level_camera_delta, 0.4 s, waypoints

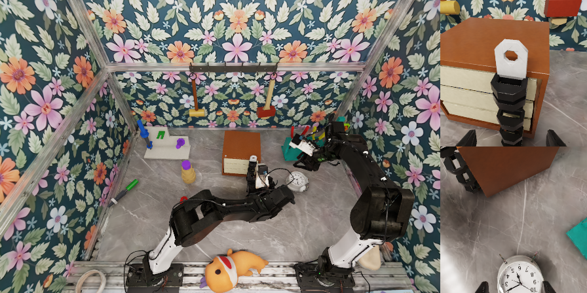R 323 712 505, -48 82 31, 53 0 84, 39. L 146 753 465, -13 24 96, 99 2 13, 55. Camera 889, 0 77 64, 100 1 0

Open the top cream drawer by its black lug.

R500500500500500500501 L496502529501499498501
